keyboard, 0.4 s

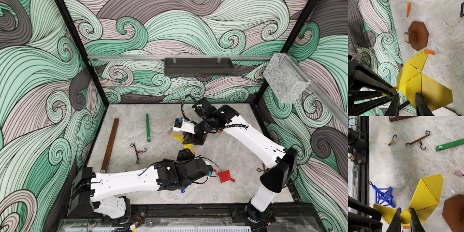R 53 629 390, -60 80 -3, 9 10 99, 12. L 61 643 339, 20 49 85, -20 87 -46, 24. Camera 876, 0 76 65, 100 -1 0

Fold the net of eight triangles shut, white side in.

R> f1 x12 L> f1
